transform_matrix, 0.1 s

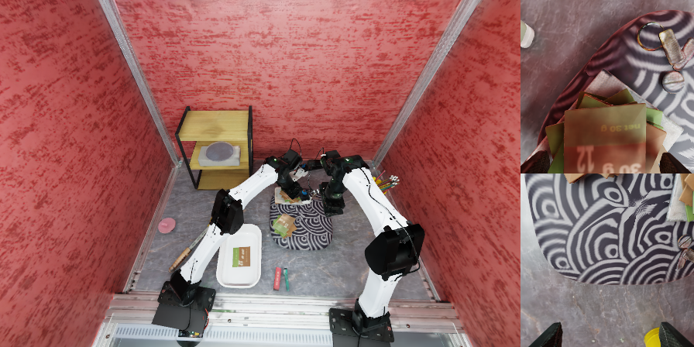R 339 -173 192, 6 2 -100, 99 14 6, 66. L 465 -45 103, 26 -33 -91, -73 -68 4, 76. Camera -118 13 883, 64 10 -76, 14 -99 -1
right matrix: -0.139 0.989 0.056 0.339 0.990 0.137 0.023 -0.173 0.015 0.059 -0.998 0.192; gripper: 0.066
left matrix: 0.632 -0.731 0.259 0.465 -0.653 -0.682 -0.331 -0.045 0.418 0.040 -0.908 0.103; gripper: 0.076

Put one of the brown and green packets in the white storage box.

right matrix: -0.139 0.989 0.057 0.339 0.990 0.138 0.024 -0.173 0.015 0.060 -0.998 0.192; gripper: 0.067
left matrix: 0.632 -0.731 0.259 0.466 -0.653 -0.682 -0.330 -0.045 0.418 0.040 -0.908 0.099; gripper: 0.048
